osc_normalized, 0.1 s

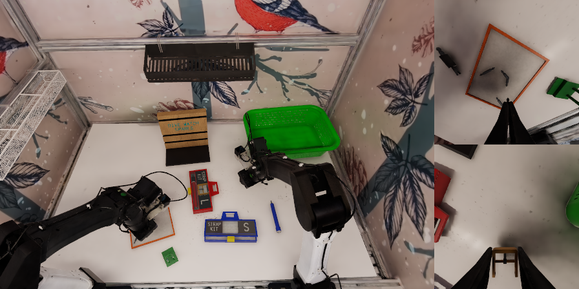R 400 -173 31, 33 24 -91, 52 -85 -4, 37. L 196 185 56, 10 0 -100, -70 -71 -6, 4. Camera -116 -58 876, 63 0 -77, -2 -100 -1

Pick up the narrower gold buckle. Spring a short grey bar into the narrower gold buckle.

[-0.024, 0.035, 0.039, 0.023, 0.096, -0.067, 1.00, 0.009, -0.038, 0.024, -0.003, -0.079, -0.083, 1.00]
